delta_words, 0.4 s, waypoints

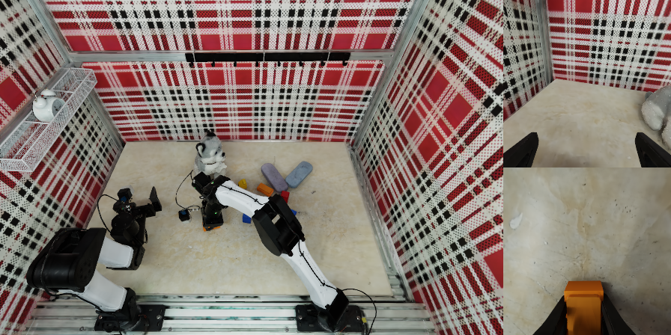R -171 867 426, -31 95 -10, -25 2 97, 28. L -405 746 490, -18 3 98, 98 -6 18, 95. Camera 887, 0 78 63, 100 1 0

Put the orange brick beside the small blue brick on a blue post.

R right 3 up 33 away 1 tipaway 1 cw 1 tipleft 2 close 28 L right 0
